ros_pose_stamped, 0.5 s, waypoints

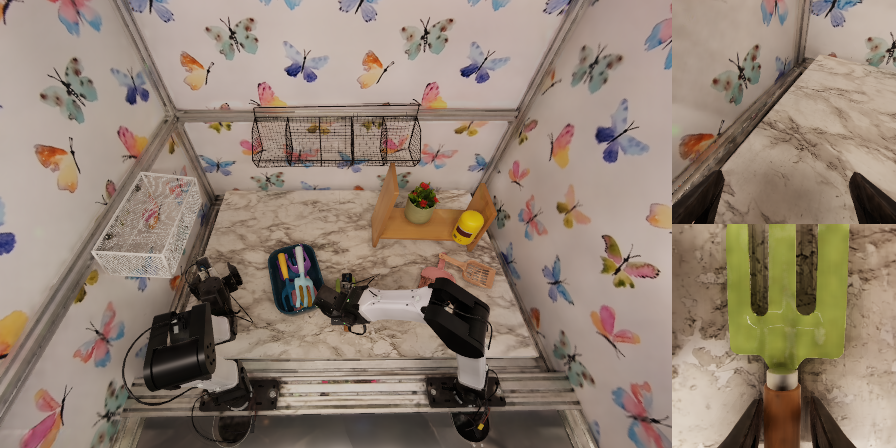R 220 7 20, 37 0 -93, 2 -100 1, 35. L 325 425 101, 85 43 -30, 45 -89 2, 93. Camera -110 51 902, 62 -1 -79, -1 -100 0
right_pose: {position: {x: 0.2203, y: 0.0071, z: 0.0199}, orientation: {x: 0.982, y: 0.008, z: 0.187, w: 0.002}}
right_gripper: {position: 0.0349}
left_pose: {position: {x: 0.3254, y: 0.4255, z: 0.1011}, orientation: {x: -0.783, y: -0.193, z: -0.577, w: 0.132}}
left_gripper: {position: 0.0932}

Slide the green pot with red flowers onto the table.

right_pose: {position: {x: 0.2198, y: 0.0055, z: 0.0471}, orientation: {x: 0.982, y: 0.009, z: 0.187, w: 0.006}}
right_gripper: {position: 0.0360}
left_pose: {position: {x: 0.3254, y: 0.4255, z: 0.1011}, orientation: {x: -0.782, y: -0.194, z: -0.577, w: 0.131}}
